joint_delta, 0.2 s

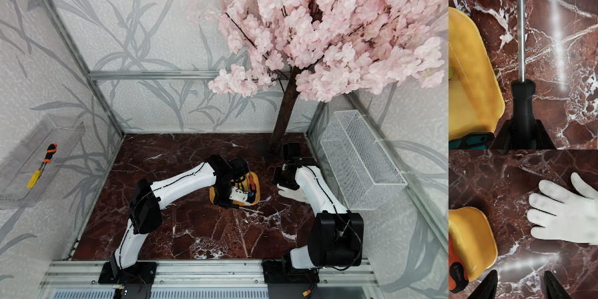R joints 0 83 64 -53 1 17, 316 -306 135, 31 0 -95, -28 -96 -9, 49. L joints -56 124 115 -78 7 46, 226 -68 121, -8 -11 -99, -97 22 5, 24. Camera -125 -60 888, 64 0 -77, 0 -100 0

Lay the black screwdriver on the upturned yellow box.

R500500500500500500501 L511500522508487358476
